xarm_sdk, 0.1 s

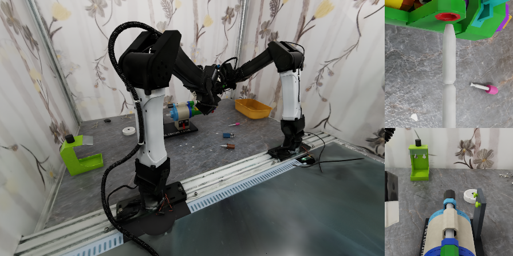R 395 -71 211, 1 99 -13, 100 0 3, 22. L 280 -58 139, 48 -53 -70, -2 -80 60, 13. Camera -328 326 430, 80 -37 -48, -42 -91 0
right.set_servo_cartesian([395.0, -70.8, 211.3, 168.1, -82.6, 101.7])
right.set_gripper_position(195)
left.set_servo_cartesian([280.1, -57.8, 139.4, 139.6, -23.3, 17.5])
left.set_gripper_position(118)

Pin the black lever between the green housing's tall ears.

right.set_servo_cartesian([395.7, -71.6, 204.0, 165.6, -82.8, 104.3])
right.set_gripper_position(0)
left.set_gripper_position(0)
